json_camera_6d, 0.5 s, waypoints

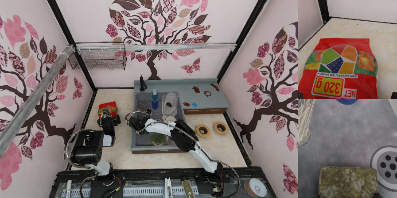R -2 182 965, 23 -5 97, 95 22 -22, 55. L -294 128 939, -30 -48 83, 95 -21 22, 95. Camera 885, -1 -64 -77
{"right": {"position": [-0.002, 0.182, 0.965], "rotation": [0.201, -0.975, -0.098, 0.952, 0.218, -0.215], "gripper": 0.055}, "left": {"position": [-0.294, 0.128, 0.939], "rotation": [-0.069, -0.852, -0.519, 0.952, -0.212, 0.221], "gripper": 0.095}}

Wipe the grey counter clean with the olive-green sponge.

{"right": {"position": [-0.002, 0.128, 0.900], "rotation": [0.201, -0.975, -0.098, 0.952, 0.218, -0.215], "gripper": 0.036}, "left": {"position": [-0.294, 0.128, 0.938], "rotation": [-0.069, -0.852, -0.520, 0.952, -0.213, 0.222], "gripper": 0.095}}
